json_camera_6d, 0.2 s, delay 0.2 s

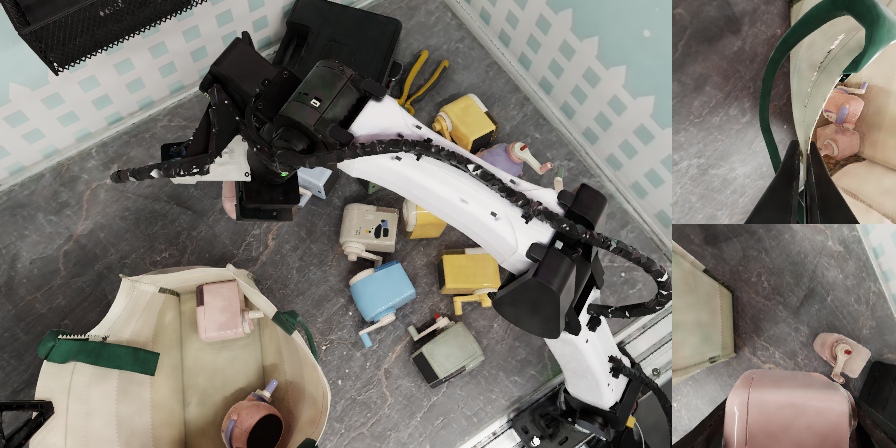R -113 -50 688, -44 24 86, -12 -97 21, 79. L -322 204 592, 48 -10 87, 85 -19 -49, 3. Camera 820, 0 -35 -94
{"right": {"position": [-0.113, -0.050, 0.688], "rotation": [-0.888, 0.005, -0.459, -0.116, -0.970, 0.212], "gripper": 0.079}, "left": {"position": [-0.322, 0.204, 0.592], "rotation": [-0.212, -0.977, 0.002, 0.851, -0.186, -0.491], "gripper": 0.003}}

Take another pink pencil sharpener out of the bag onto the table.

{"right": {"position": [-0.126, -0.029, 0.768], "rotation": [-0.837, 0.163, -0.523, -0.326, -0.915, 0.236], "gripper": 0.073}, "left": {"position": [-0.322, 0.204, 0.592], "rotation": [-0.212, -0.977, 0.003, 0.851, -0.186, -0.491], "gripper": 0.000}}
